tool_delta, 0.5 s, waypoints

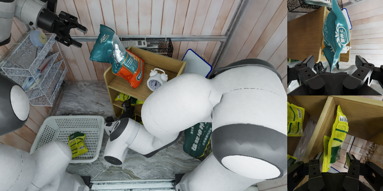R -63 669 476, 14 28 95, -24 -92 31, 48. L -252 349 588, 84 55 0, 54 -83 -17, 85. Camera 890, 0 78 63, 100 0 0

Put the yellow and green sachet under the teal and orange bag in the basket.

R499507529500501500497 L500500500
